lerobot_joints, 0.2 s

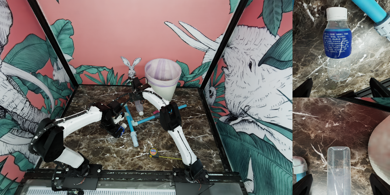R joints 36 144 134 -50 11 17, 505 29 92, 50 14 -86, 29 -96 2, 92. L joints -33 83 58 -62 1 -1, 204 164 101, 1 -4 -100, -53 -85 3, 92. Camera -175 -42 882, 65 1 -76, 4 -100 2
{"right_j1.pos": 36.5, "right_j2.pos": 144.4, "right_j3.pos": 134.3, "right_j4.pos": -49.9, "right_j5.pos": 10.7, "right_j6.pos": 16.6, "right_grip.pos": 99, "left_j1.pos": -32.9, "left_j2.pos": 83.3, "left_j3.pos": 58.1, "left_j4.pos": -62.2, "left_j5.pos": 1.1, "left_j6.pos": -1.1, "left_grip.pos": 99}

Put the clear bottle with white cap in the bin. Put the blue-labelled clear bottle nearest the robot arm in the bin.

{"right_j1.pos": 36.5, "right_j2.pos": 145.1, "right_j3.pos": 134.4, "right_j4.pos": -52.1, "right_j5.pos": 9.6, "right_j6.pos": 17.6, "right_grip.pos": 100, "left_j1.pos": -33.5, "left_j2.pos": 83.5, "left_j3.pos": 56.4, "left_j4.pos": -63.0, "left_j5.pos": -0.3, "left_j6.pos": -2.8, "left_grip.pos": 100}
